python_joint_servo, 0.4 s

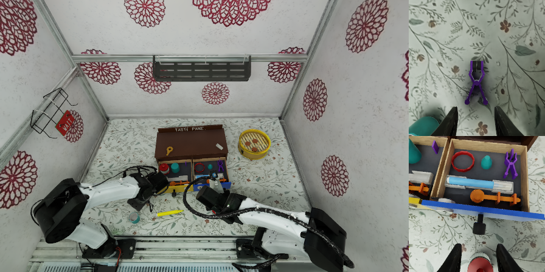R joints 60 66 35 -32 28 42, 195 -120 102, 63 13 -76, 20 -98 0, 39. L joints -43 88 43 -52 -27 -105, 197 223 40, 24 40 -88, 86 -51 0, 43. Camera -139 -87 894, 64 1 -77, 0 -100 -1
right.servo_j([1.054, 1.145, 0.610, -0.566, 0.487, 0.738])
right.gripper.move(0.039)
left.servo_j([-0.756, 1.544, 0.744, -0.900, -0.472, -1.829])
left.gripper.move(0.043)

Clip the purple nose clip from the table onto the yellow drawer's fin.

right.gripper.move(0.040)
left.servo_j([-0.725, 1.580, 0.695, -0.793, -0.475, -1.794])
